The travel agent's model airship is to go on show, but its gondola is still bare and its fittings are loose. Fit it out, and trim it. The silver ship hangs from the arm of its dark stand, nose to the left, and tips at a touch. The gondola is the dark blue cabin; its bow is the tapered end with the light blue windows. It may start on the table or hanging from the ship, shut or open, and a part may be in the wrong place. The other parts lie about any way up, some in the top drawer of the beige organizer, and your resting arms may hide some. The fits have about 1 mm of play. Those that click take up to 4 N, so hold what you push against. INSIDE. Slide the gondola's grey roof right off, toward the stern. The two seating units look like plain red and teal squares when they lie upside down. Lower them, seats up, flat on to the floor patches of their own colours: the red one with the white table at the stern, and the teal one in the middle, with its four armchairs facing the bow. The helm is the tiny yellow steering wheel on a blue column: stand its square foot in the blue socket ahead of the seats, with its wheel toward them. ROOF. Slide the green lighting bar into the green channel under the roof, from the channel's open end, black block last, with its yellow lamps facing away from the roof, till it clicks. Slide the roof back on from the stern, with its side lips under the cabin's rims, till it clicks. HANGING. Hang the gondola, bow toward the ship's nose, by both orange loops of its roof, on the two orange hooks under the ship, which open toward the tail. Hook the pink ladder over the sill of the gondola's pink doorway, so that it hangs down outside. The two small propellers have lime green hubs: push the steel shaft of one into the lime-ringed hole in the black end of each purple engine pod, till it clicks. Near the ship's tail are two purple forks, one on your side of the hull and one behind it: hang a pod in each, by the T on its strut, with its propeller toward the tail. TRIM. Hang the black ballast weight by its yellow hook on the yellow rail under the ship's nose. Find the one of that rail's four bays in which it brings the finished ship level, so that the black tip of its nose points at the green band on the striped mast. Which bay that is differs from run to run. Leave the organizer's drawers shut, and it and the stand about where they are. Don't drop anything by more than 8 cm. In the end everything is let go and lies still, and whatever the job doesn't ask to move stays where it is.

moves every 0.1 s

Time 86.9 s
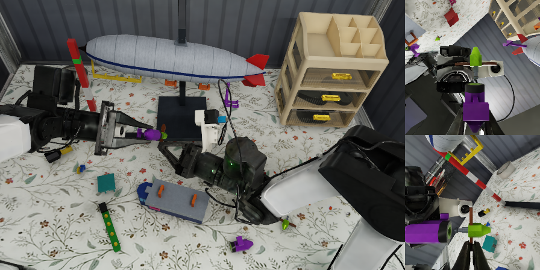C551 R484636352412504547532578554002 L483623348597524507510437577021

hold
hold
hold
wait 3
R499501499
R499501499
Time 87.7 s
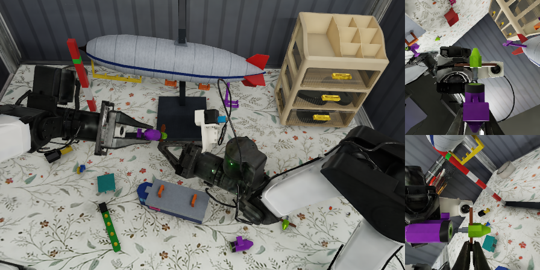C551 R484636352412504547532578554002 L483623348597524507510437577021

hold
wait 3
R499500499
R498499498500499500499
R498497498
R498497498501499501499
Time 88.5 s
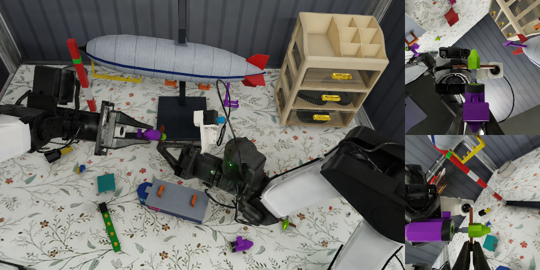C551 R483636351411504546532578554002 L483623348597524507510437577021

R498495497
R498494497
R499494498
R500494499
R500495499
